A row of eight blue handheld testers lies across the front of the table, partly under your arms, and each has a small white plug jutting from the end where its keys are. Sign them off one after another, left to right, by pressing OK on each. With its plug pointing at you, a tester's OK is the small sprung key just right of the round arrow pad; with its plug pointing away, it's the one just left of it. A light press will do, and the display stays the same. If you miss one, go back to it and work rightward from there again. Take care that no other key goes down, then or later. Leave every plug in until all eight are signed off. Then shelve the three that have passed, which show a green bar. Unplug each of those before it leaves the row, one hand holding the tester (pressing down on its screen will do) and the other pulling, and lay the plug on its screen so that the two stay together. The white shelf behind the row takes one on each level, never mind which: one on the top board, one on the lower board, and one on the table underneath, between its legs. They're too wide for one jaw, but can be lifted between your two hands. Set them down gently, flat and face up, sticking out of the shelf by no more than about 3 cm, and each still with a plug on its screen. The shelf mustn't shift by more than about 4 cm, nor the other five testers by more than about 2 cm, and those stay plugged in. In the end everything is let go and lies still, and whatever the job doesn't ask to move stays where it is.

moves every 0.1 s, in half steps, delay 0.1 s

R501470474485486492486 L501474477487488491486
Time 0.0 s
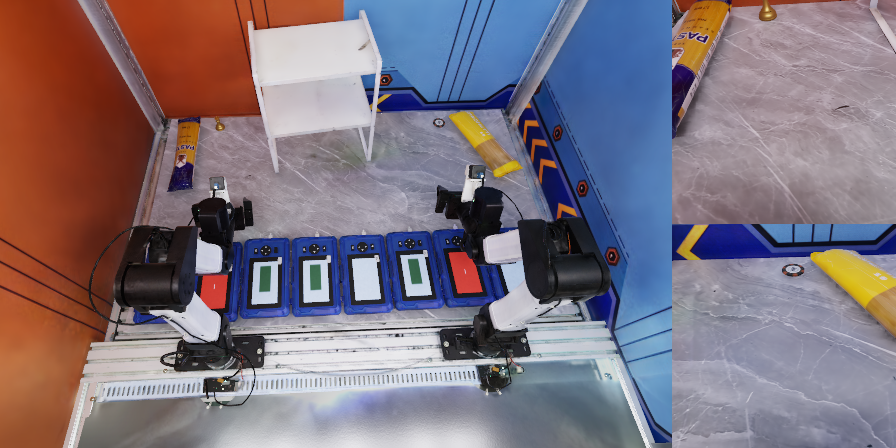C560 R582705402499538593600499502097 L424709392482544588598511515096

R500442449469472483486 L500448455473476482486
R488422423459460477478 L493426432464464474479
R469434406449452473485 L485434417457456470486
R444504379430448470479 L471492388440454465478
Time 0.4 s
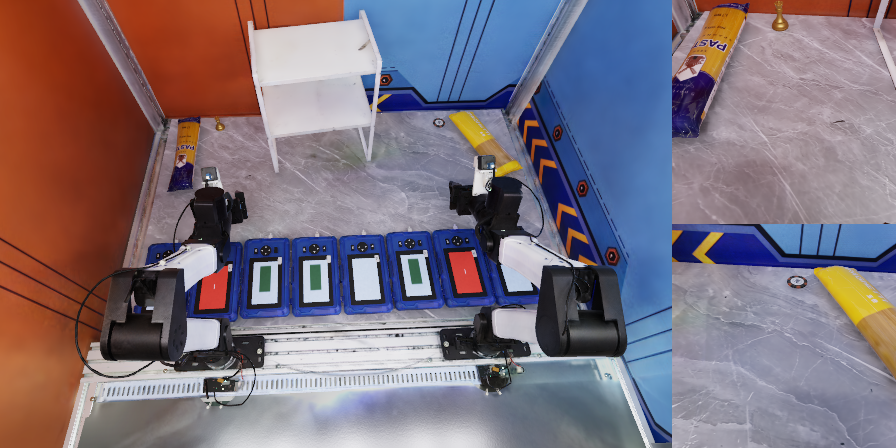C560 R582687396492543590599490514069 L424692387477549584597501525070

R433556361417448470486 L462538365427452465485
R424568353417448470479 L456548357427454465479
R429552354424448468485 L452534356433452464486
R435530359434450469478 L455518361440454465478
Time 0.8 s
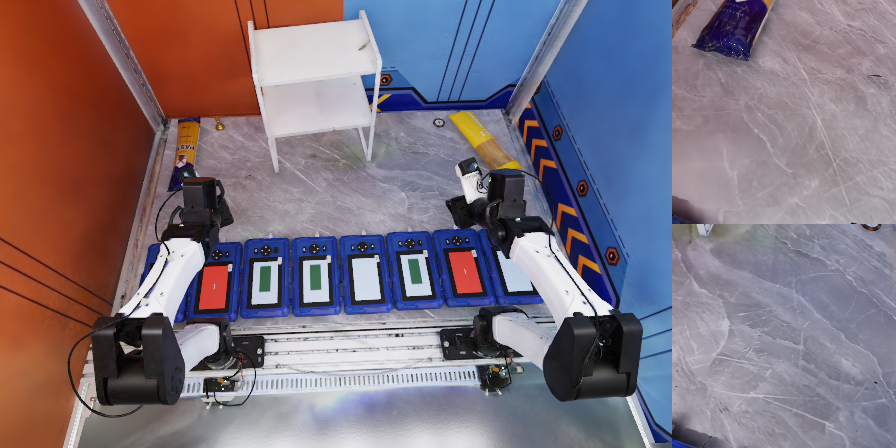C560 R570694378479573565589487543042 L418694370472575560588496547042

R443518362438452467485 L465510365444456464485
R448514363441456467479 L471508367445458462479
R454514365440458465486 L473504367447460461486
R458514367440458465479 L476502370447460461478
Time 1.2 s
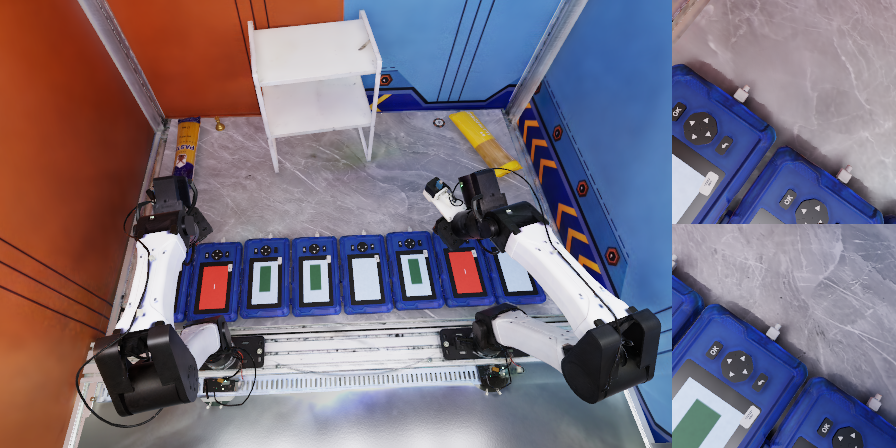C560 R557695359476590536572491569015 L409694353474591533574497567015

R461512369441460464485 L481502371448462459485
R483504405459476474500 L497502407461476468500
R504500442473492482500 L510502440475490480500
R518496471488504489500 L521500470487502488500
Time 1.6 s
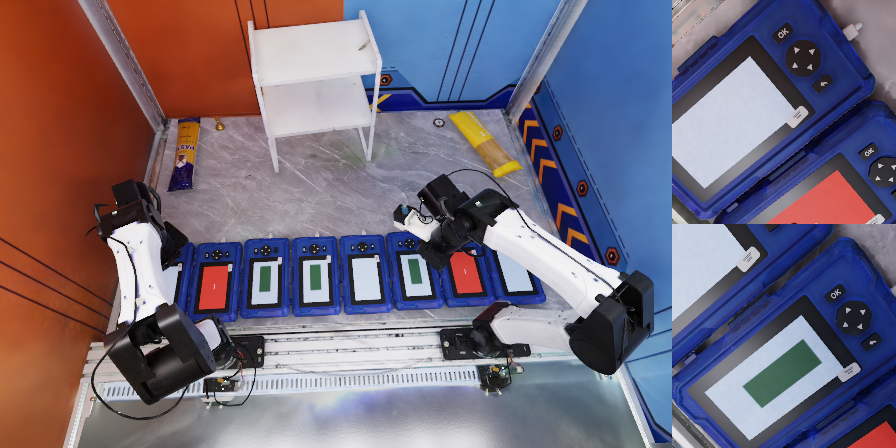C560 R551697344484598511556500583000 L404695338484598511559501581000

R515492484493504493500 L515496484493504493500
R511492491496504496500 L511494491494504495500
R508490494 L509494492496502496500
R505492494 L507494495
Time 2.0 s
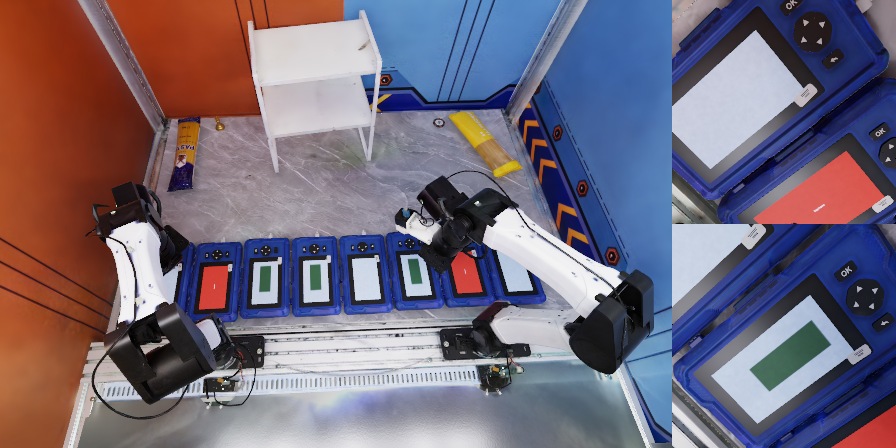C560 R552697343486599509557501582000 L406695337486599509560501580000

R504496496 L504496496
R503500497
hold
hold
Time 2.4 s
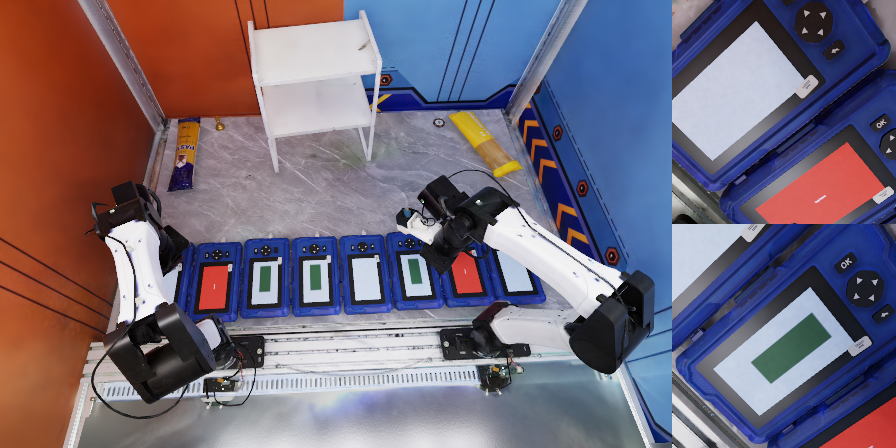C560 R552697342487599508558501581000 L406694336487599508560502580000

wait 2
R495496509499518499500 L480512517499520499500
R491494516494538498500 L464522532494540498500
R487492523491556495500 L449532546491556495500
R486494522488564492500 L441534552494564495500
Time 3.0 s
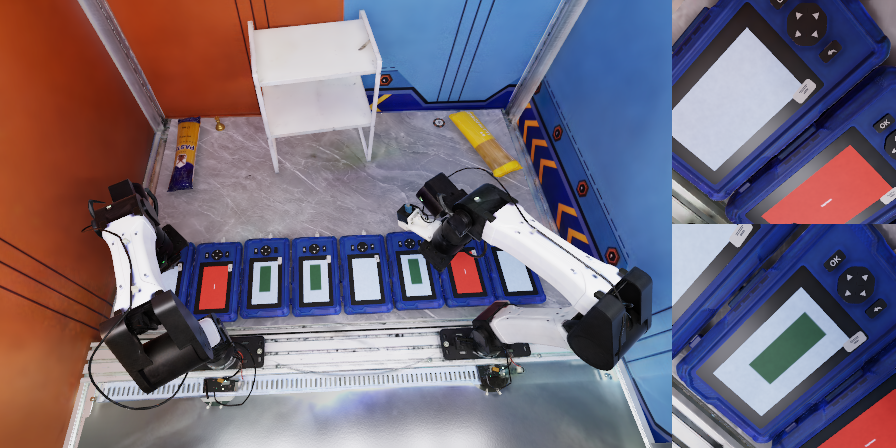C560 R552696344489599508566501575000 L404697338491599505568503573000

R487494521488568492500 L438532555496570496500
R488494519485570492500 L440530556498572496500
R490494518485570492500 L441530555497574495500
R491496516485570492500 L441532552497574495500
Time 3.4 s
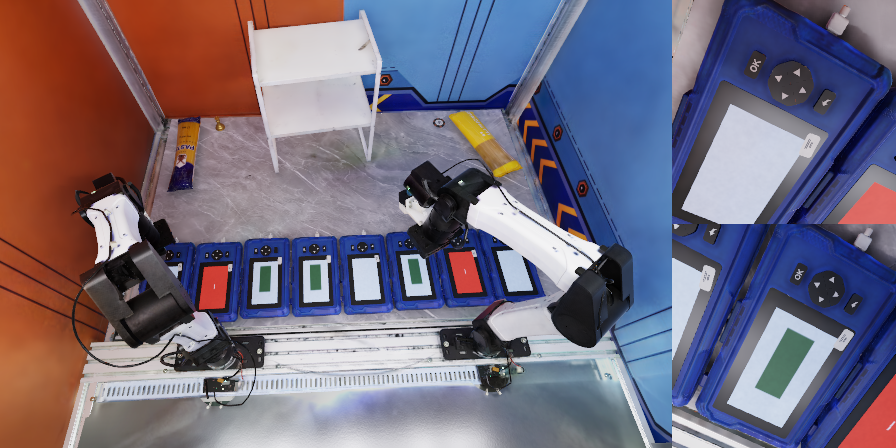C560 R548694349494600505589503546000 L393703348497600500590503544000

R492496515485572490500 L441534549494574495500
R494496513485572490500 L443534546494574495500
R499500507490552491500 L462524531497552495500
R504502498493532493500 L481512512500532497500
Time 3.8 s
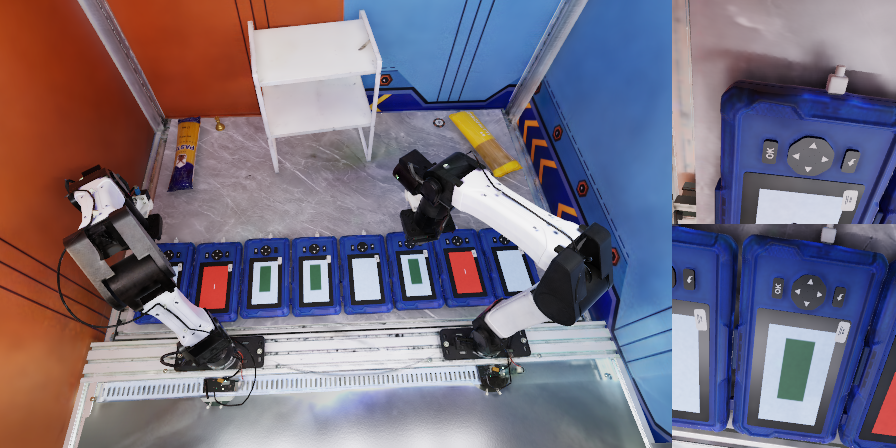C560 R546693354497600500599503515000 L384708357500600497599501512000

R509504492494516495500 L496504499501516499500
R508504494496508496500 L500502497501508499500
R505504497497504495500
R504504496
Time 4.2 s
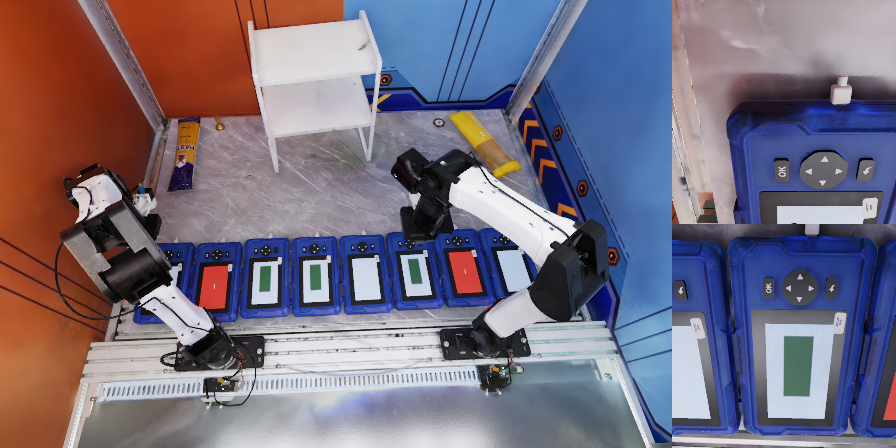C560 R546693353498600499600502509000 L384709357500600497600501505000

R504504498
R503504500
hold
hold
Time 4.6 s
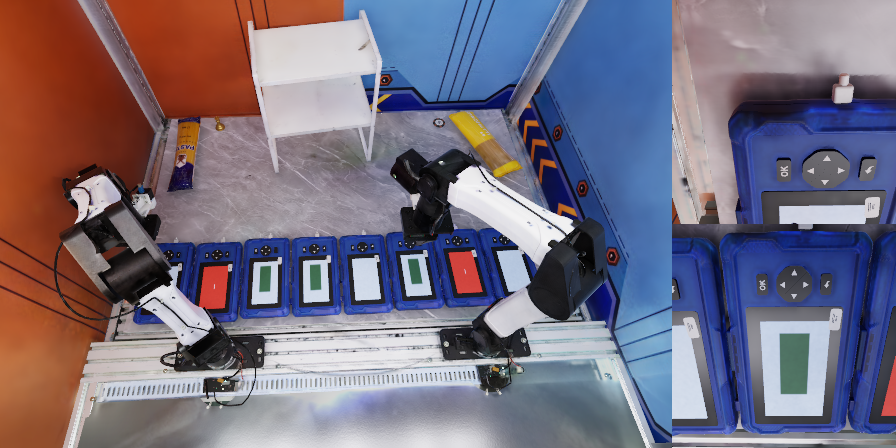C560 R547693353500600498600500508000 L384709357500600498600500504000

hold
hold
hold
hold
hold
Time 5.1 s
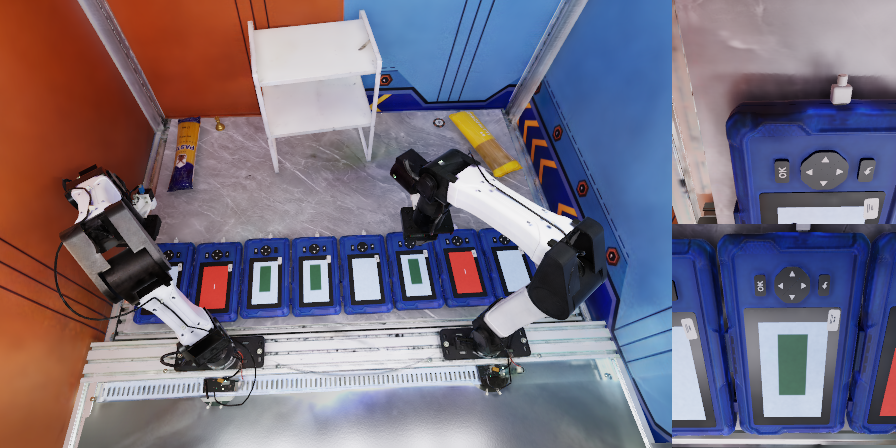C560 R547693353501600498600500508000 L384709357500600497600500504000

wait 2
L497516497
L497532495
L495540493501498501500
L493530499
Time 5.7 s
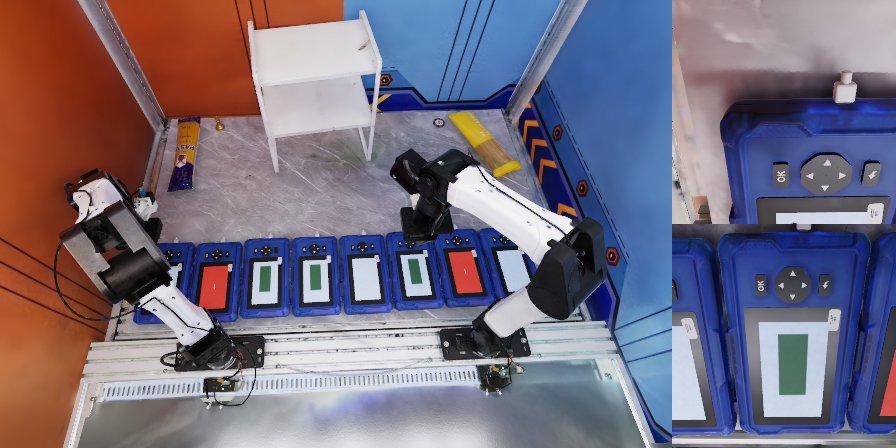C560 R547693353501600498600500508000 L384713355501600497600499505000

L492524506
L492522509
L495526506
L497526503
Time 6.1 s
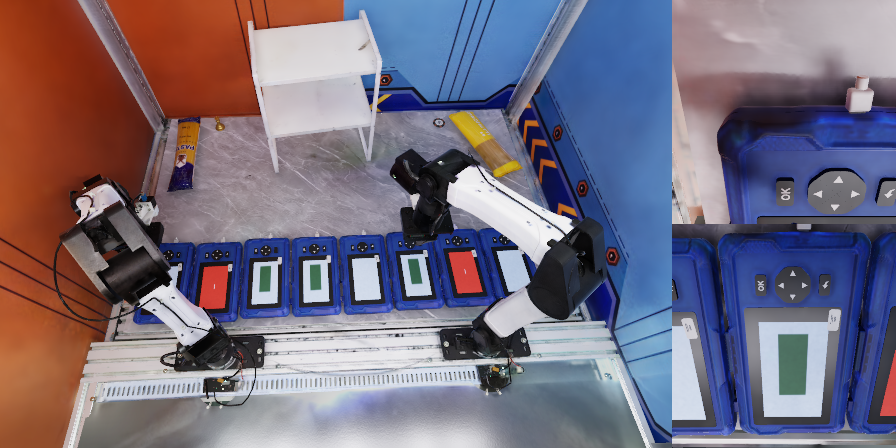C560 R547693353501600498600500508000 L384715355499600499600501506000

L499526504
L500528503
L500530503
L500528500
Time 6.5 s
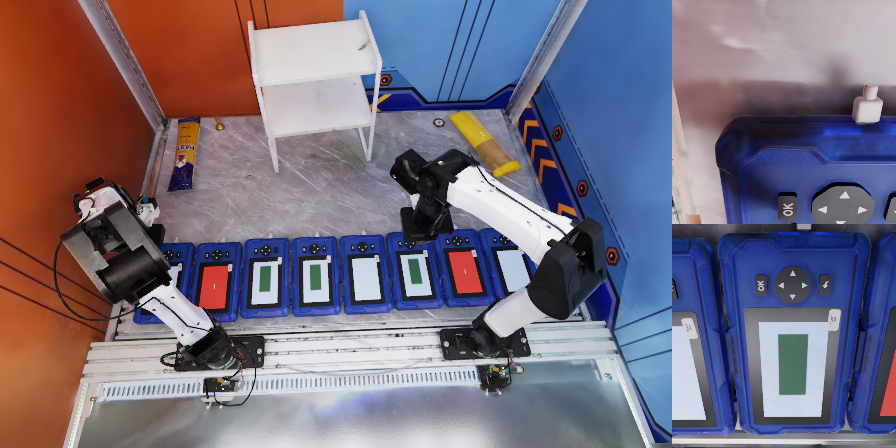C560 R547693353501600498600500508000 L384717356499600499600501506000

L499522501
L499518501
L500516500
L503514500
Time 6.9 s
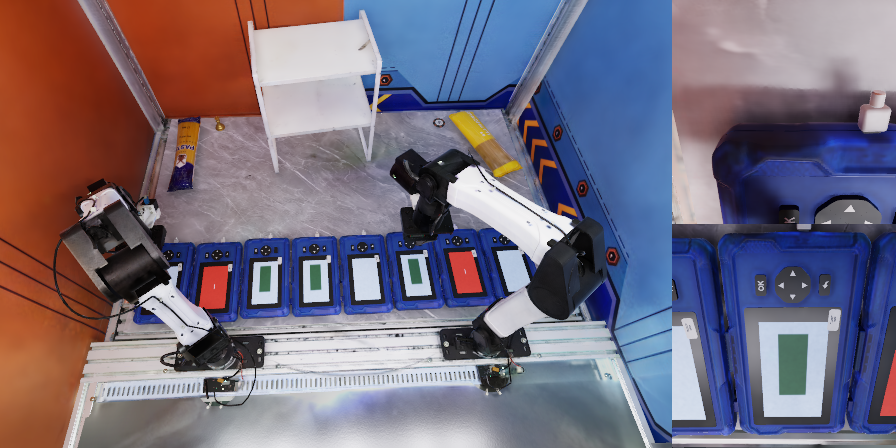C560 R547693353501600498600500508000 L383718356499600500600502506000

L503514500
L501514499
L501512499
L501506499
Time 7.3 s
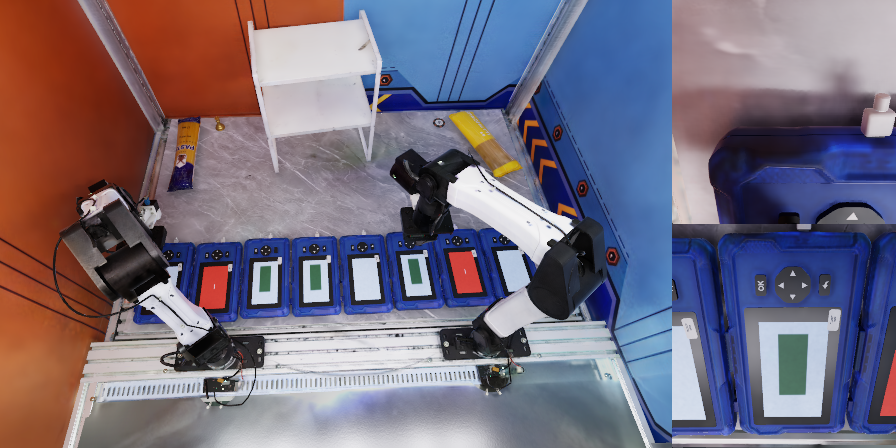C560 R547693353501600498600500508000 L383720356499600499600501506000

L501506499
L501506499
L501506499
L503506500
L501506499
L501504499
L501504499
L501506499
L501504499
L501508501
L501514499
L501512499
L503512497
L503512497
L503512497
L503512497
L503512497
L503512497
L503512497
L503512497
L503512497
L503512497
L503512497
L503512497
L503490497
L503468497
L535444499
L568420502
L605428502
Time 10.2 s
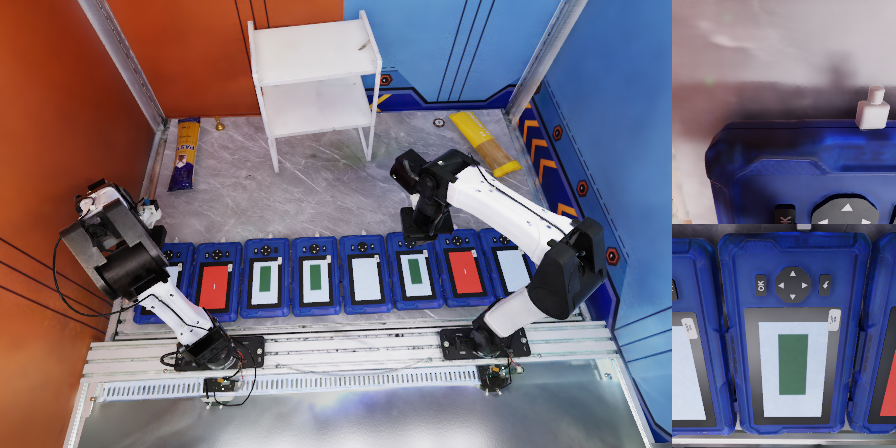C560 R547693353501600498600500508000 L387717355501600496600499505000

L629438505
L642464497501494501500
L641480491499490499500
L592484493500486500500
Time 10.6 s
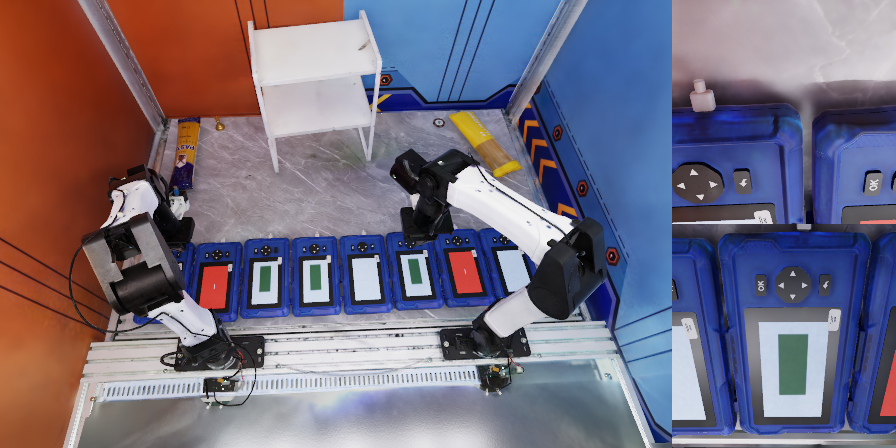C560 R547693353501600498600500508000 L406712357500600497600500500000

L542480495503484503500
L505478497504484504500
L498480496504488504500
L498480496504492504500
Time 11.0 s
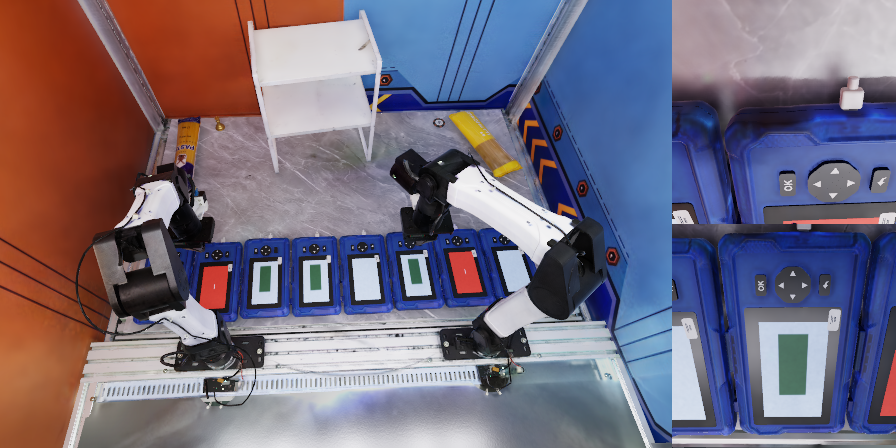C560 R547693353501600498600500508000 L415712357501600495600499503000

L498480496504496504500
L497482497504498504500
L497488497
L497496497
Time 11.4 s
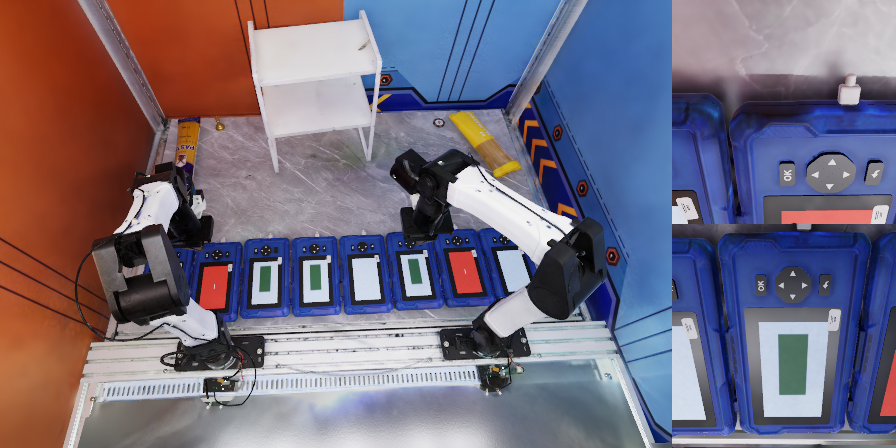C560 R547693353501600498600500508000 L415709357500600498600500505000

hold
hold
hold
L499518499
L500532497
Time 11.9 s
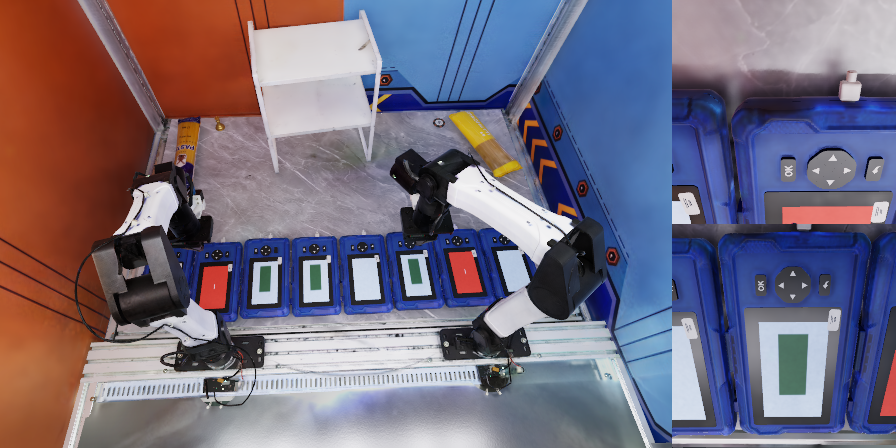C560 R547693353501600498600500508000 L415710357500600497600500505000

L500542497
L499534504
L495530512
L497528513
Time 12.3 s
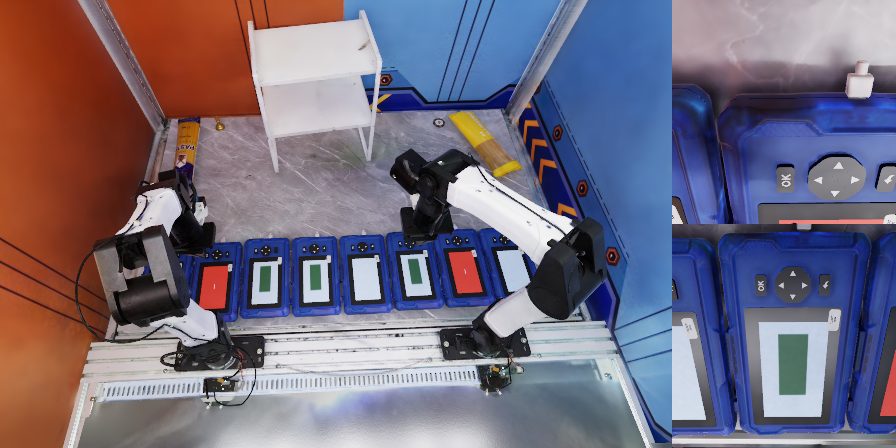C560 R547693353501600498600500508000 L415714355500600497600500505000

L496530510
L496530507
L498528506
L498528506
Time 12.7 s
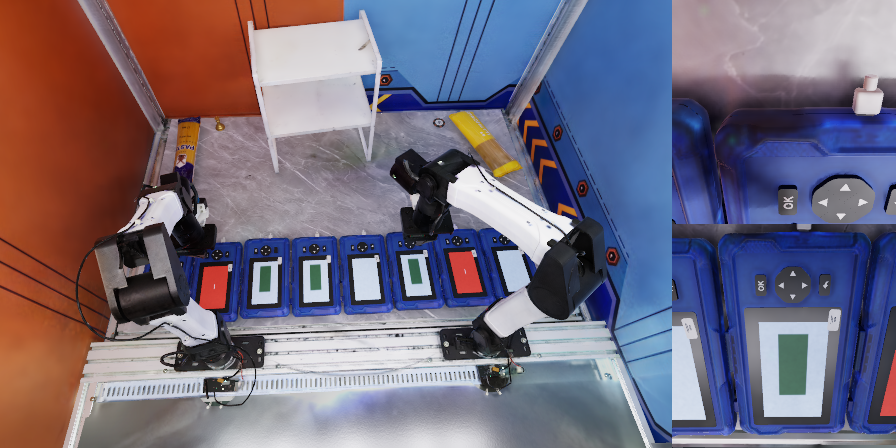C560 R547693353501600498600500508000 L415717355500600498600500505000

L498528506
L498524506
L498518506
L499514504
